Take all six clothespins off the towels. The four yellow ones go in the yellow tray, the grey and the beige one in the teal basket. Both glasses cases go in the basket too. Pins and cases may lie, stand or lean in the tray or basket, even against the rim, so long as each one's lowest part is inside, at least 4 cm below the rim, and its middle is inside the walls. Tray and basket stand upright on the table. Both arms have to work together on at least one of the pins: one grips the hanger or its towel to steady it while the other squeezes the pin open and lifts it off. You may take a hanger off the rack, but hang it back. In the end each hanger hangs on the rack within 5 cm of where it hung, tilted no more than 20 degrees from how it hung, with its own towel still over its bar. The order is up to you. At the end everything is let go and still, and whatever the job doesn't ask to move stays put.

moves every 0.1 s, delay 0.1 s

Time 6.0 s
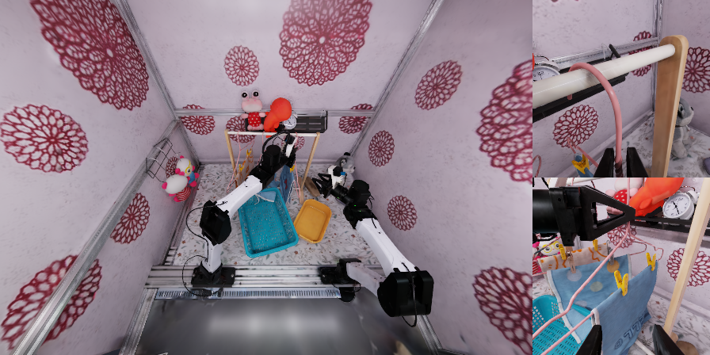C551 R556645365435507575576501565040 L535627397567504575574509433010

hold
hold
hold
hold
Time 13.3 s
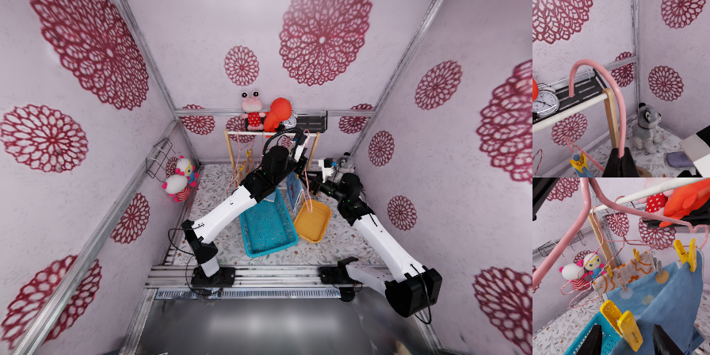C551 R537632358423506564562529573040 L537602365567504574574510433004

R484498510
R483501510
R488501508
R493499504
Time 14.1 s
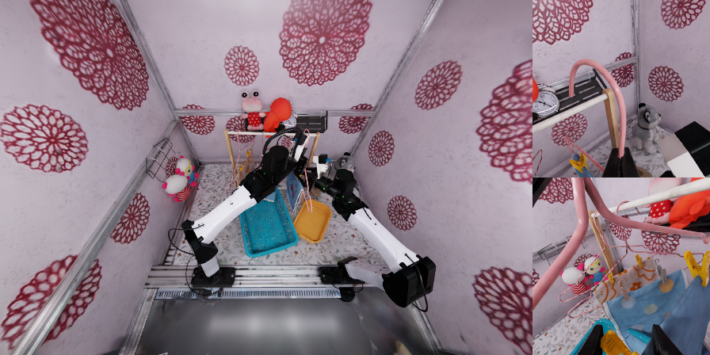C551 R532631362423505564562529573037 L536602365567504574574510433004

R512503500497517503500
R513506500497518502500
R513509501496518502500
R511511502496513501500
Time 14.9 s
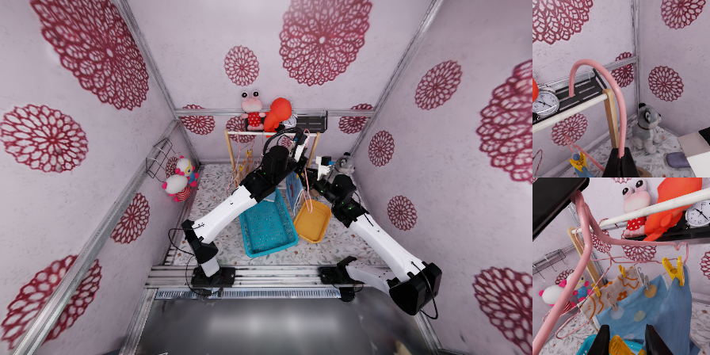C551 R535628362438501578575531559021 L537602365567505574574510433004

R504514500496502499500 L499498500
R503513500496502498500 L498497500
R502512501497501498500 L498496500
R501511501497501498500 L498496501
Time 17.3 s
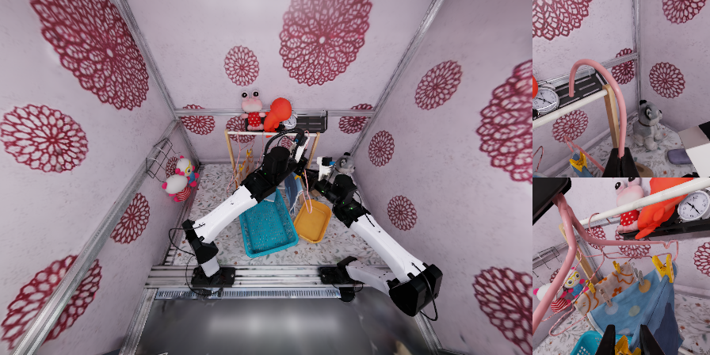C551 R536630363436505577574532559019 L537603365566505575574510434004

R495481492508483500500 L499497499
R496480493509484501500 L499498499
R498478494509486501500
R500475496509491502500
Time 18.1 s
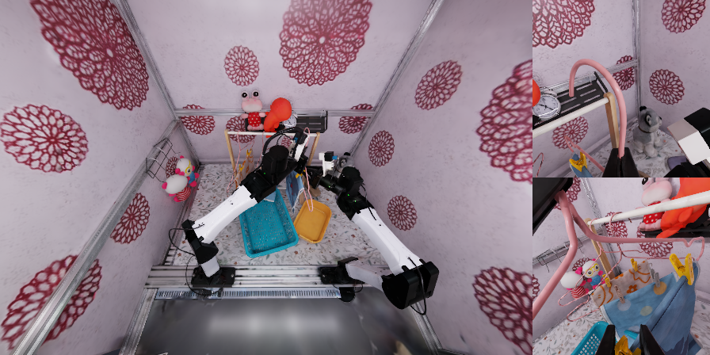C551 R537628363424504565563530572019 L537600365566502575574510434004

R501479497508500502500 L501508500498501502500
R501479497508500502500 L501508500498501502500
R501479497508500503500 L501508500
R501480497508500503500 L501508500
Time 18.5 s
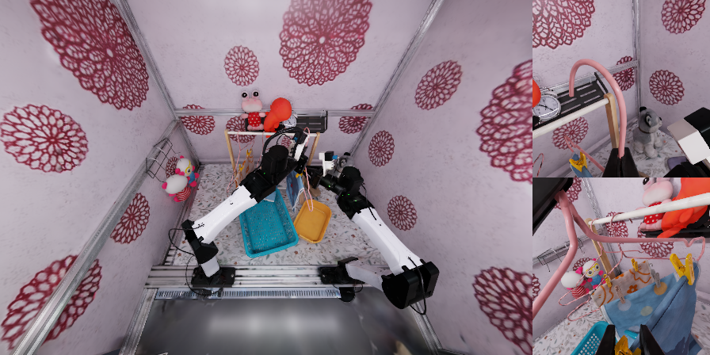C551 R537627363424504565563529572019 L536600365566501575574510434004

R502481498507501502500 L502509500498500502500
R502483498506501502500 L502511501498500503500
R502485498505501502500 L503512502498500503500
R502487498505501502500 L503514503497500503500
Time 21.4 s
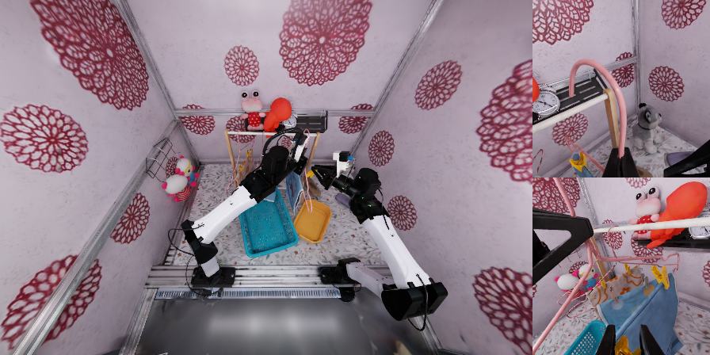C551 R548623358427504568567525570019 L536602365566504575574510434004

R525594487469510473500
R527601488467512471500
R530601487467513470500
R531599487467514470500
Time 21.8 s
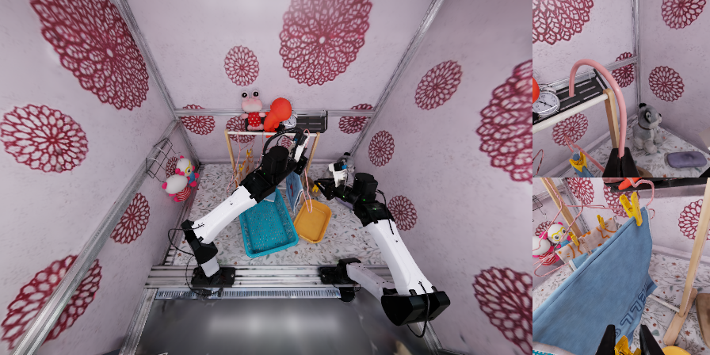C551 R557647354442541571581523553019 L536602365566504575574510434004

R530600487467514470500
R527599488468514471500
R527596488469514472500
R524591491473512475500
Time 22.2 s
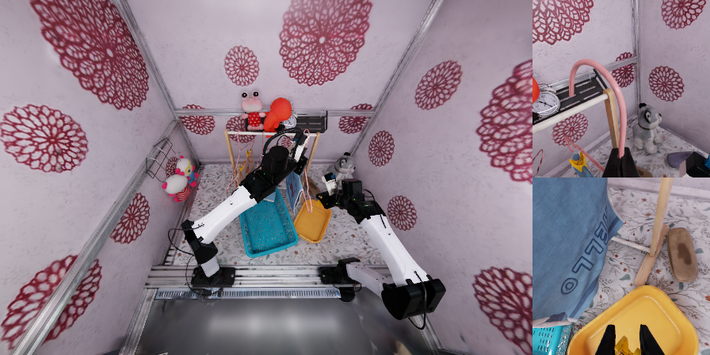C551 R564670352464570561591513538019 L536602365566504575574510434004

R521588495476511478500
R513580500483508484500
R505571506489506490500
R499562510496503495500
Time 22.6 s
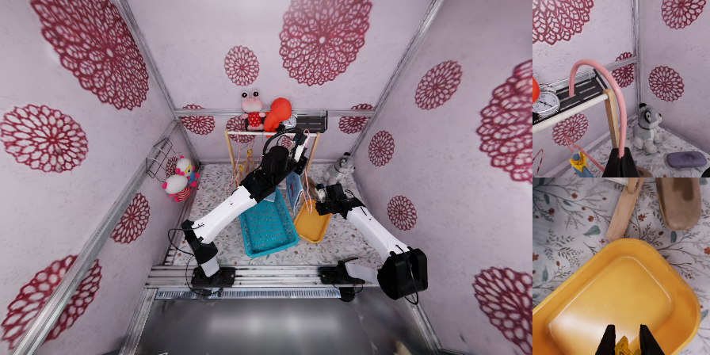C551 R569699351487590542596500529019 L536602365566504575574510434004

R495559513499502499500
R495551506498501500500
R497544499495501500500
R497526497497500500500
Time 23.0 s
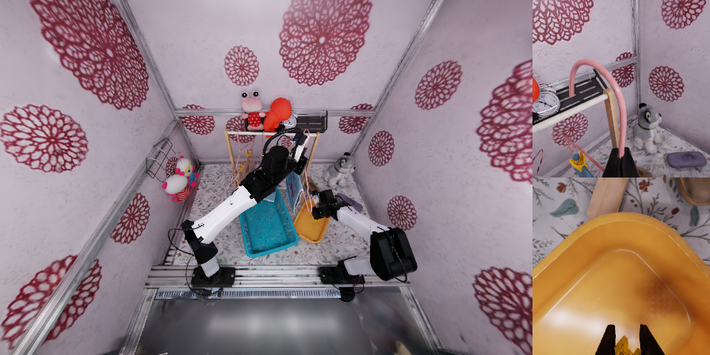C551 R569715353490592539596499527019 L536602365566504575574510434004

R497516497
R497510495498500500520
R497510493497500500520
R498511491496500500512
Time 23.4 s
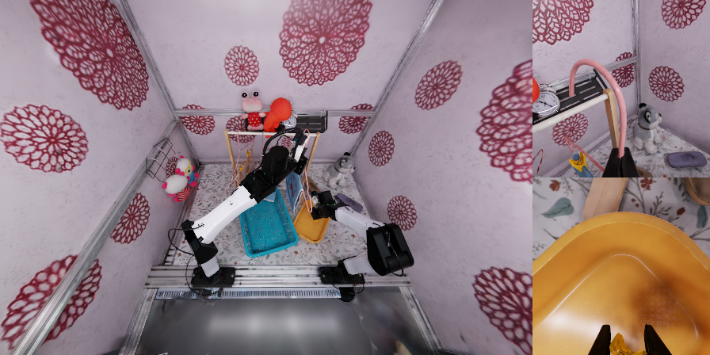C551 R569716354490591540596498527032 L536602365566504575574510434004

R498511491496500500500
R499511492496501500500
R499508494497501500500
R500504497
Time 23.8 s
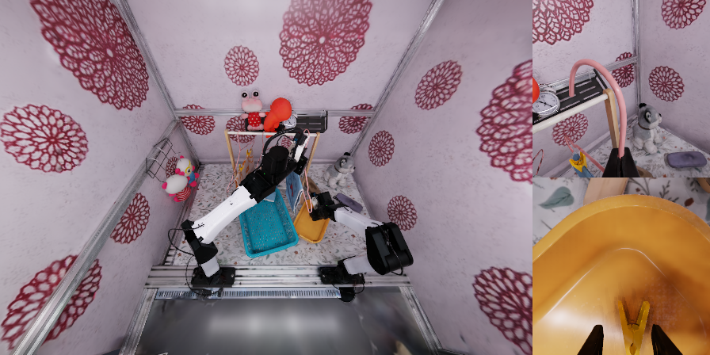C551 R569718352490592538596499528038 L536602365566504575574510434004

hold
hold
hold
R502491490496500499500
R505482481493499499500
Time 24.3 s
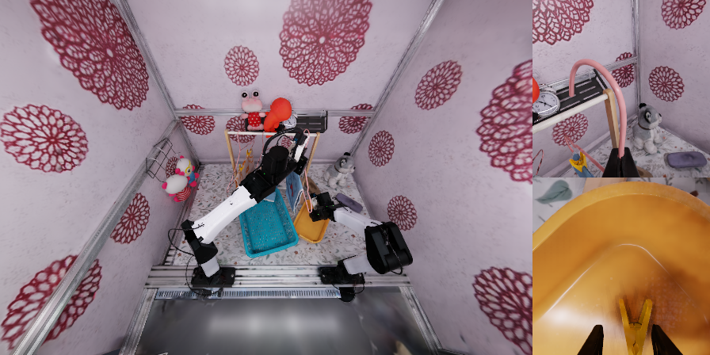C551 R569719351490593537596499527038 L536602365566504575574510434004

R502456484497498500500
R498431493504497503500
R489412514516494508500
R482409525522491511500
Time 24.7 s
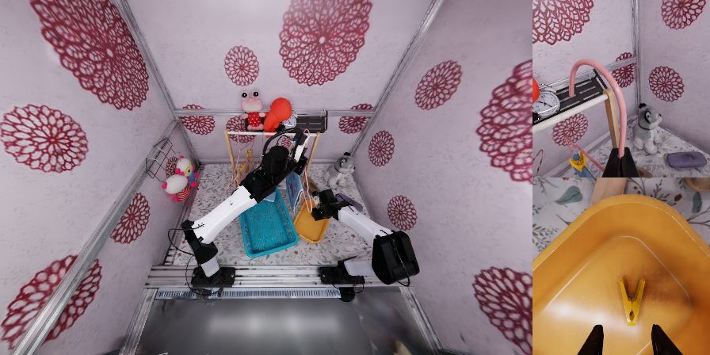C551 R568703351488591541596500528038 L536601365566504575574510434004

R478412531525488512500
R476413535527487513500
R477410537530487514500
R476405539533487515500
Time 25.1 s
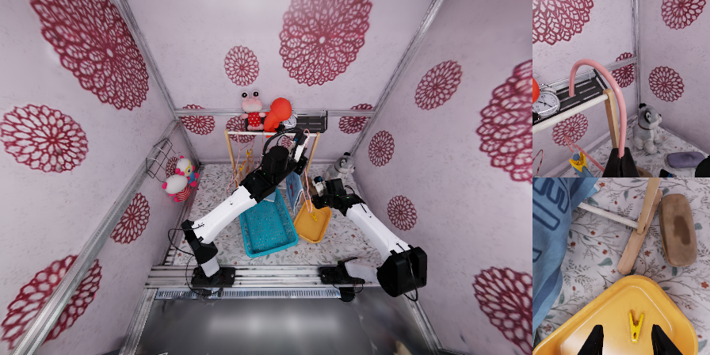C551 R562682360475579557593503536038 L536601365566504575574510434004

R475400539535487515500
R475396538536487515500
R476397538535487515500
R478402538533488514500
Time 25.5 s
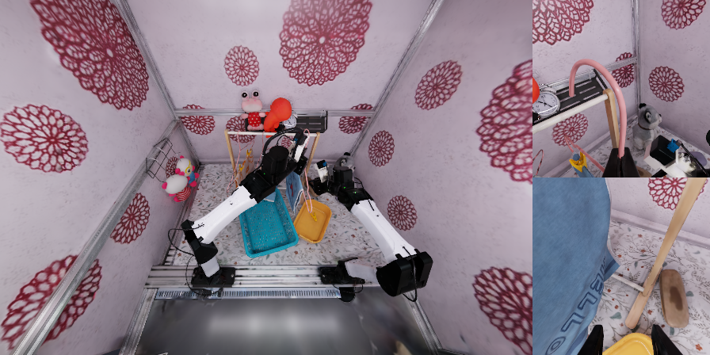C551 R555653373457550575588504547038 L536601365566504575574510434004

R480418534528491511500
R482430529524493509500
R482450522517496506500
R482465519512498504500
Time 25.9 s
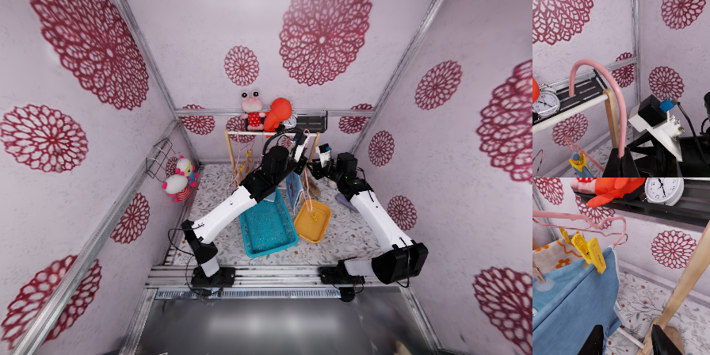C551 R550637383449532580585501553038 L536601365566504575574510434004

R478477513508498502500
R477483510506498502500
R486484507505499502500
R494482505506500502500
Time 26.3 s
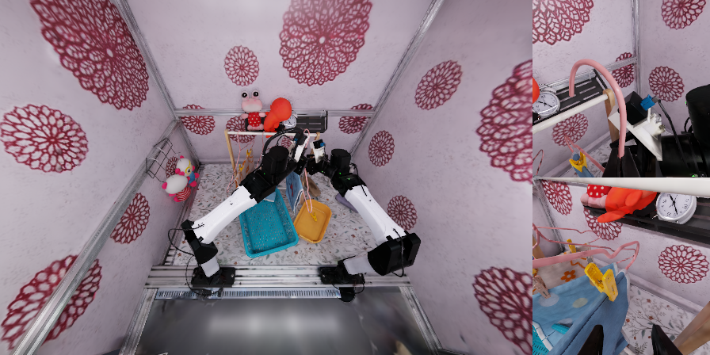C551 R543635387446529579583501556038 L536601365566504575574510434004

R500480503506501502500
R500479502506501502500
R500480502506501501500
R500480502506500501500
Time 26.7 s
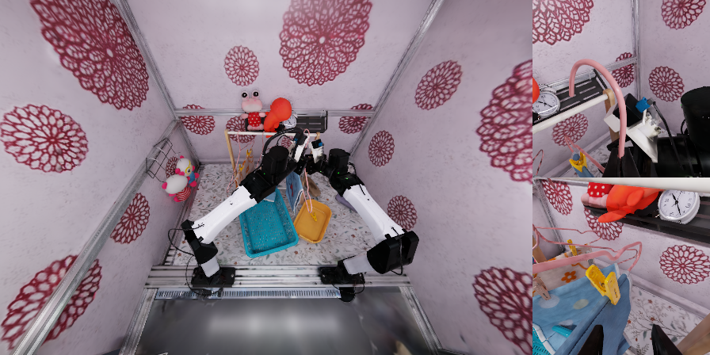C551 R543635387446528579583501556038 L536601365566504575574510434004

R500483501505500501500
R500490501503500501500
R500497500
hold
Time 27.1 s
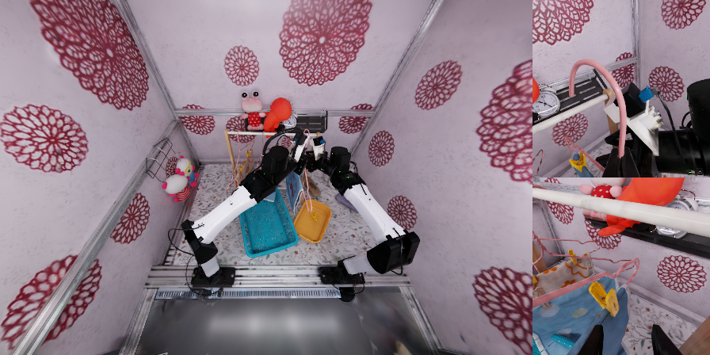C551 R542630388446524581583500556038 L536601365566504575574510434004

hold
hold
R491501502
R482501504501499499500
R476502505
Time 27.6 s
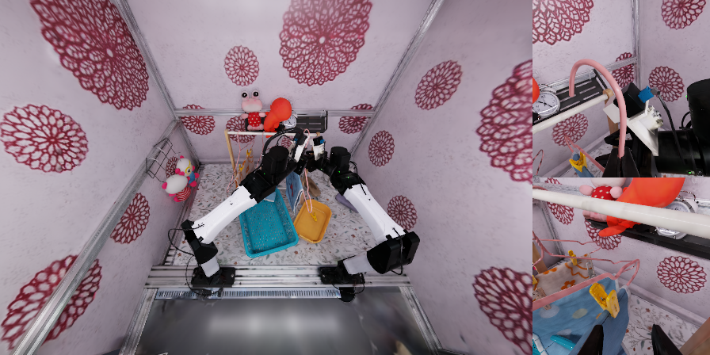C551 R541630388446524581583499556038 L536601365566504575574510434004

R476502506
R486501505
R495499504
R501499503
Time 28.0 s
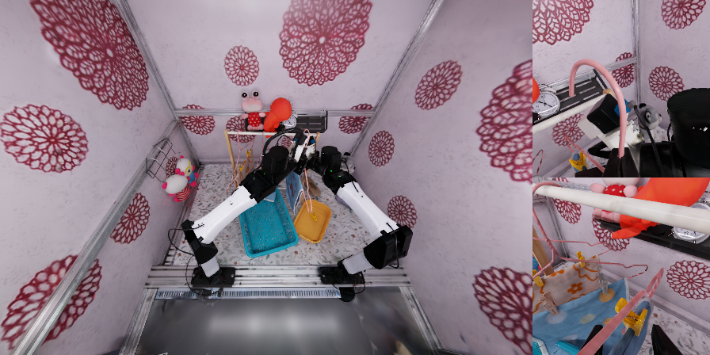C551 R533631389444524580582498558038 L536601365566504575574510434004

R499499507
R495500510
R493501512
R494503509
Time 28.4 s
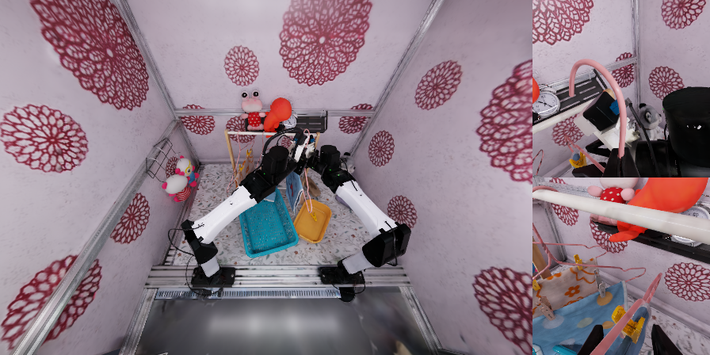C551 R533631391445523580582498557038 L536601365566504575574510434004

R496502507
R496501507
R495499508
R494501508
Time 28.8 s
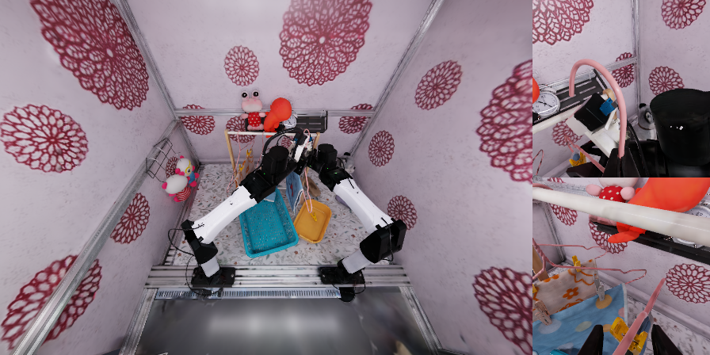C551 R531631393445524580582498557038 L536601365566504575574510434004

R495502507
R497502505500500500478
R498501503500500500478
R499501501500500500487
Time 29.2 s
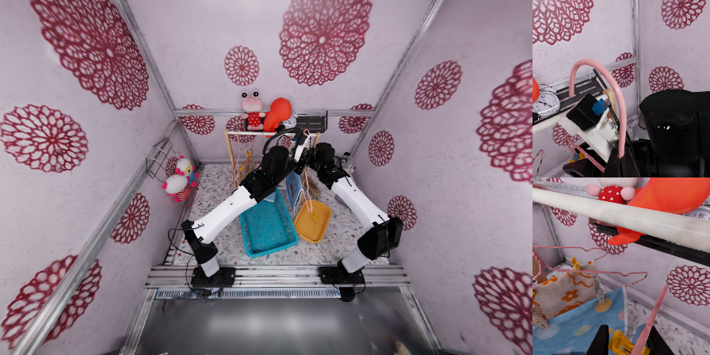C551 R531631395446523581583497556020 L536602365566504575574510434004

R498502500
R498502500
R498502500
R498502500499499500507
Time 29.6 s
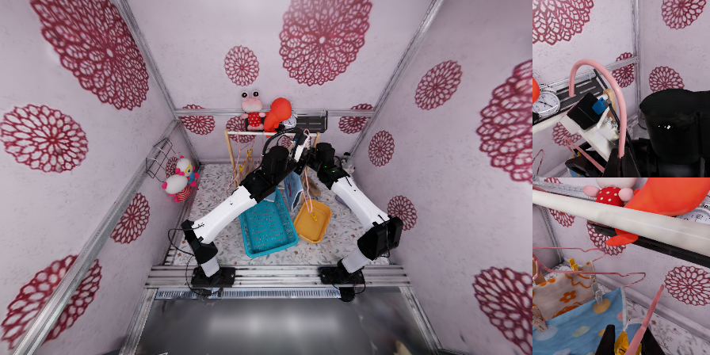C551 R531631395446523581583497556020 L536602365566504575574510434004

R498502500
R498502500
R499501500
hold
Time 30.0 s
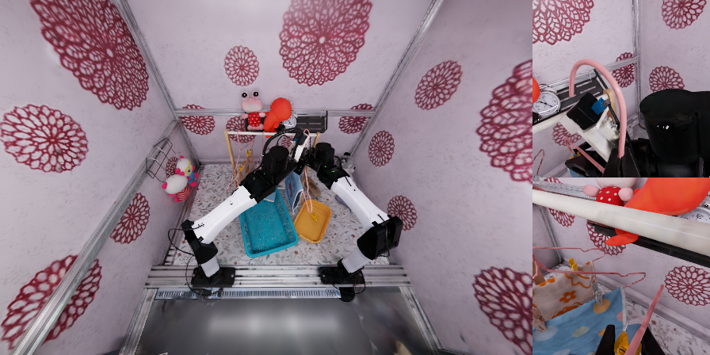C551 R530631396446523581583497556020 L536602365566504575574510434004

hold
hold
hold
hold
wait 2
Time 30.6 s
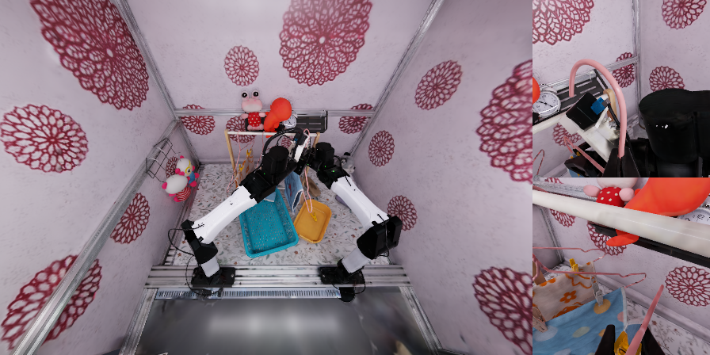C551 R530631396446523581583498556020 L536602365566504575574510434004

hold
hold
R497496497501494506500
R494492494501487512500
R496490493502484516500
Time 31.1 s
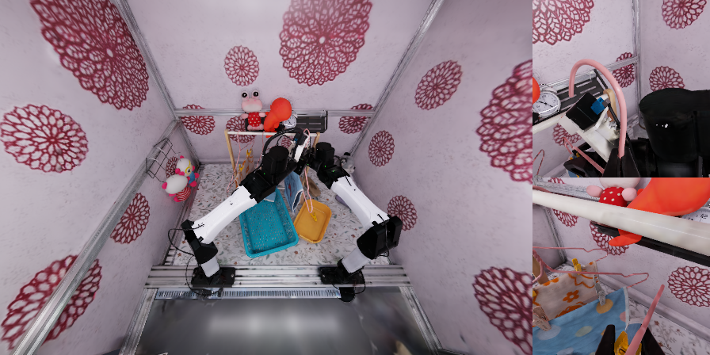C551 R529631395443523579581500559020 L536601365566504575574510434004

R497491492502482517500
R500490492504483517500
R501488492505483517500
R504487494505485518500
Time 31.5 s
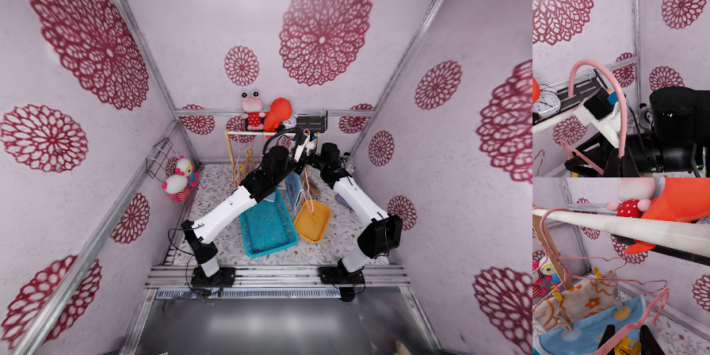C551 R530630394428511568569514571020 L536601365566504575574510434004

R505486495505487519500
R508487496504492521500
R511485497503496522500
R514484497502499523500
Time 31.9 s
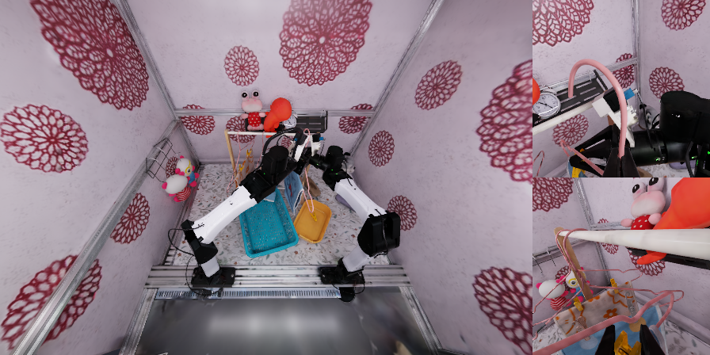C551 R532628394421498561559524577020 L536601365566503575574510434004

R516483498502500523500
R517486498501501521500 L500503501
R517491499500501520500 L500502500
R517493501500502513500 L500503500
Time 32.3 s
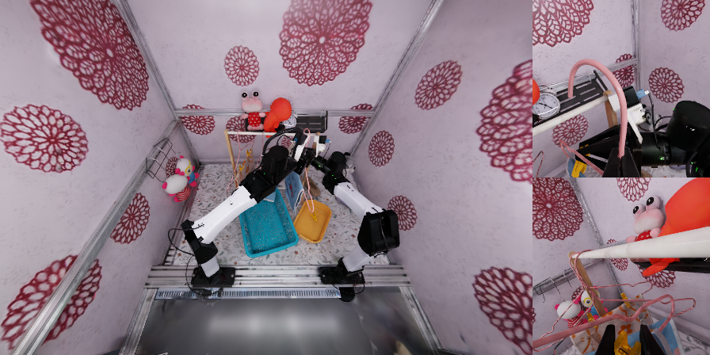C551 R534626393421483560551536578020 L536601364567503575574510433004

R518495504500503507500 L500503501
R515496504500504504500 L499502501
R511498503500504502500 L499502501
R507499502501503501500 L500503501
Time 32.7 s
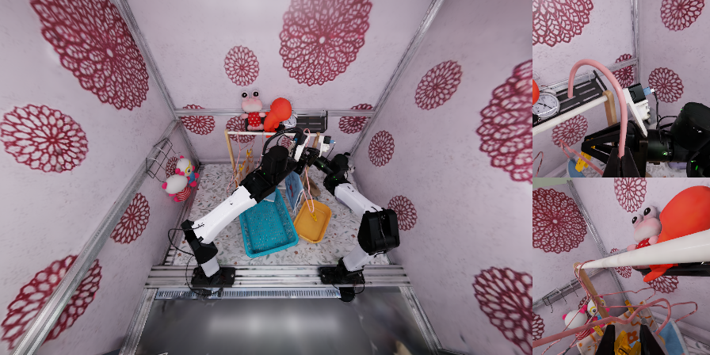C551 R537625393423478560548541577020 L537601364567503574574510433004

R507499502501503501500 L500502500
R506499502501503501500 L500502500
R506499502501503501500 L500502501
R506500502501503501500 L500502501
R506500502501503501500 L500502500
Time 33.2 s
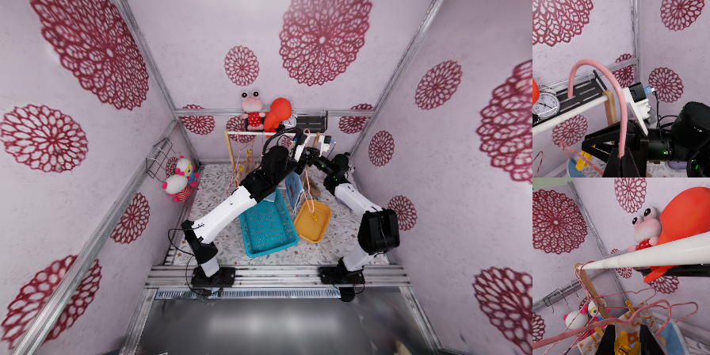C551 R538624393423478560548541577020 L537601364567503574574510433004

R504501502
R502501501
hold
hold
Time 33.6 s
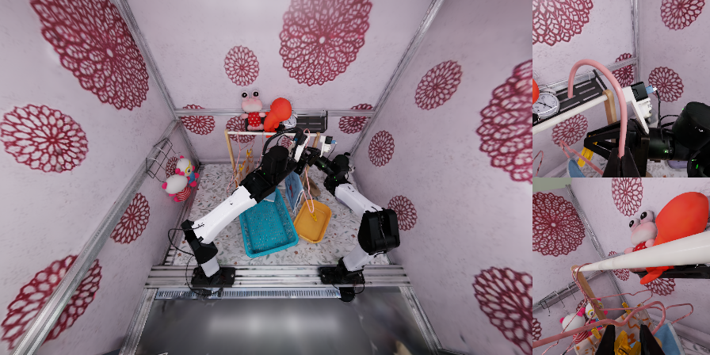C551 R539624394425477561550541577020 L537601364567503574574510433004

hold
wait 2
R506497494500499499500
R513495489499498499500
R521497482499498497500
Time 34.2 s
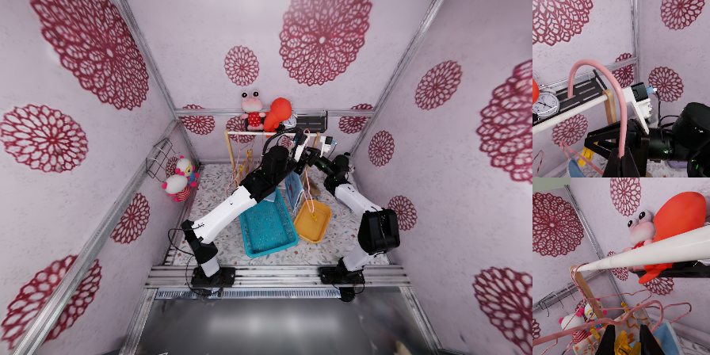C551 R540625394425477562550541576020 L537601364567503574574510433004

R525496477499497495500
R520517470496497487500
R514540467492496480500
R508567459487496472500 L501500499
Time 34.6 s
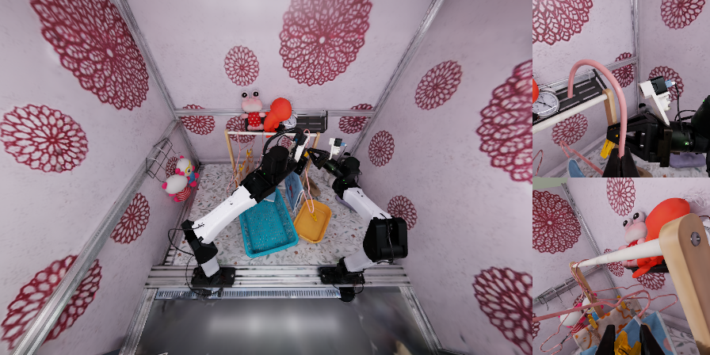C551 R549626388425483564554540574020 L537602364567504574574510433004

R507583455485495467500 L502500498499501500500
R507589452484495464500 L503499505498504498500
R509589450484495463500 L503497511497506497500
R511587450484496462500 L503494524498507496500
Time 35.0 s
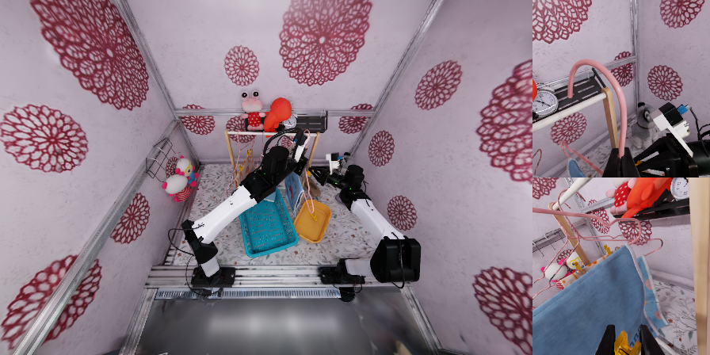C551 R552650374424518563565530570020 L538602365569505572572509431004

R513586450484497462500 L499491537498506495500
R515584452485498462500 L497492545500504495500
R515583453485498463500 L497496545501503496500
R512579456487498465500 L499503538502502497500
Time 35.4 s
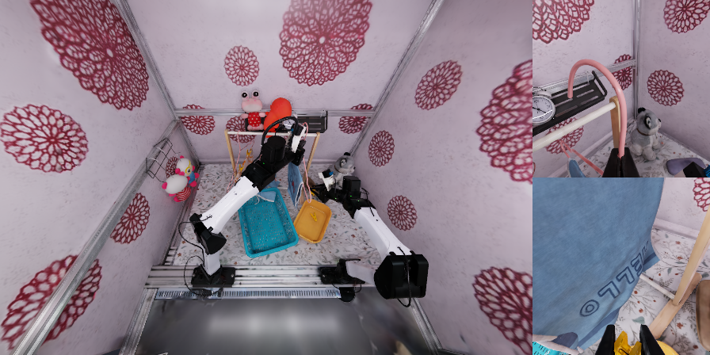C551 R557673361437551558574515566020 L537602379570503571571505430004

R511574460489498467500 L499507533503501497500
R505566471493498474500 L499512524504501496500
R501560481497498480500 L498514519505501496500
R495555494500498488500 L498518517504501497500
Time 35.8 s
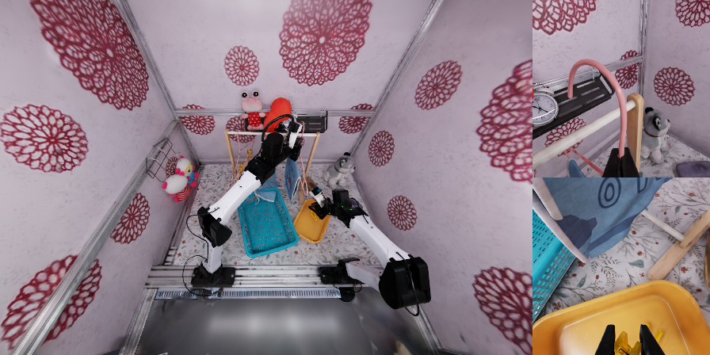C551 R558694350452572550574503567020 L537609387570504571571504429004

R490551504502498495500 L496512514504501497500
R491544505500498498500 L495501513505500495500
R492536501498498499500 L495500513506500495500
R493516502 L496503513505500496500
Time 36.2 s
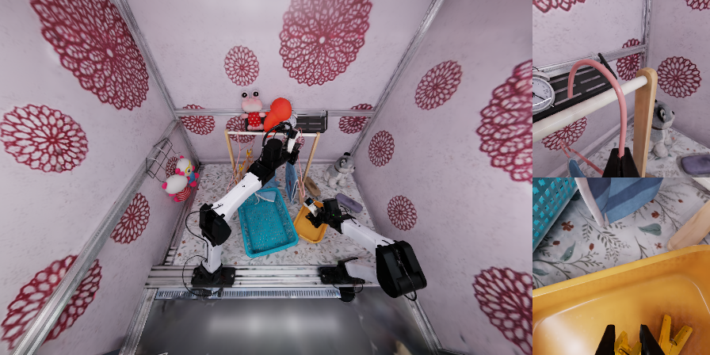C551 R558713347459579546573499568020 L537618391571506570570504429004

R493504503 L496507514504500497500
R494499502500498502520 L497510513503500497500
R495501499499498502520 L498512512503500498500
R495502497498498502512 L498516510
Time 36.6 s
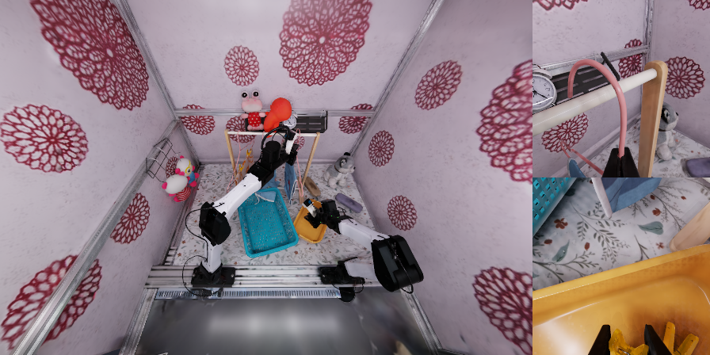C551 R557715348459578547573498568038 L536623394571504571570504429004

R495502497498498502500 L498518509501500499500
R495502497498498502500 L498512508
R495501497 L497502506
R496500498 L497501506501499499522
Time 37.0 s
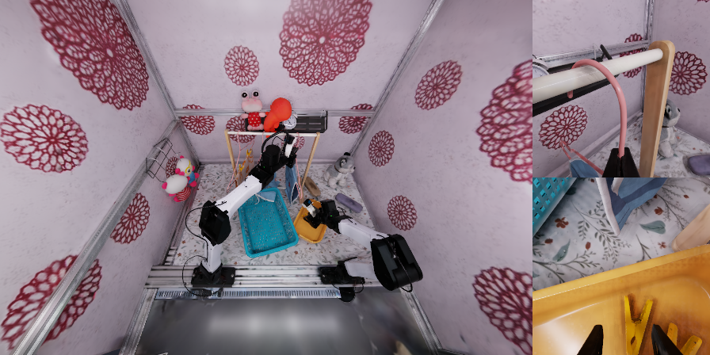C551 R557716348458578546573499568038 L536627395571504570570504429004

R498499499 L497501506501499499522
L497502506501499500514
L497504506
L498505505
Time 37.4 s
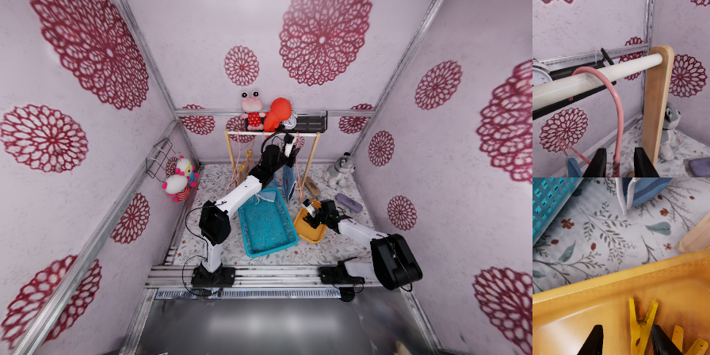C551 R556716348456578545572500569038 L536626395571501571570504429025

L499506504
L501506503
L501505502
L501503501
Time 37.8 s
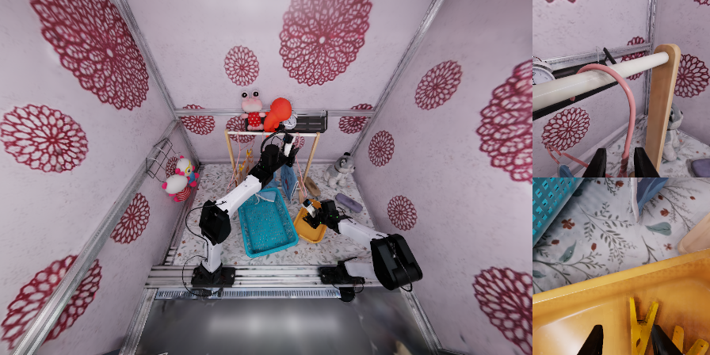C551 R556716347456578545572500569038 L535627396570502571571504429025

hold
hold
hold
hold
